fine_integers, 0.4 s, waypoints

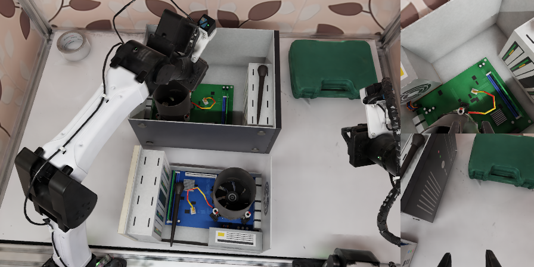R 267 -297 258, 68 12 -72, 17 -99 -1, 29. L 450 29 230, 53 -32 -79, -61 -79 -8, 17. Camera -3 1 857, 41 2 -91, 0 -100 -2
26742,-29725,25787,-28427,-2330,-11452,2936,44991,2864,22972,26823,-9468,9613,1702

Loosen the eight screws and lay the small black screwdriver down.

26702,-29684,25780,-28431,-2310,-11413,2934,46831,2496,22306,22623,-14632,7843,0
